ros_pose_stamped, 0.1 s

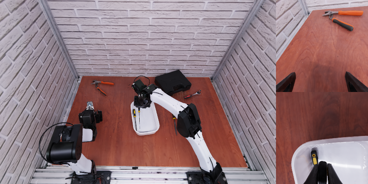R 417 53 73, 25 21 -94, 1 -98 -21, 14. L 371 373 55, 83 30 -47, 24 -95 -19, 85. Camera -118 66 886, 63 0 -78, 0 -100 1
right_pose: {position: {x: 0.4173, y: 0.0528, z: 0.0726}, orientation: {x: -0.986, y: 0.008, z: -0.128, w: 0.107}}
right_gripper: {position: 0.0140}
left_pose: {position: {x: 0.3709, y: 0.3732, z: 0.0553}, orientation: {x: -0.857, y: -0.057, z: -0.492, w: 0.144}}
left_gripper: {position: 0.0852}

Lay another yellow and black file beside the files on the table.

right_pose: {position: {x: 0.4050, y: 0.0486, z: 0.1128}, orientation: {x: -0.983, y: 0.011, z: -0.142, w: 0.117}}
right_gripper: {position: 0.0000}
left_pose: {position: {x: 0.3709, y: 0.3734, z: 0.0555}, orientation: {x: -0.856, y: -0.057, z: -0.492, w: 0.145}}
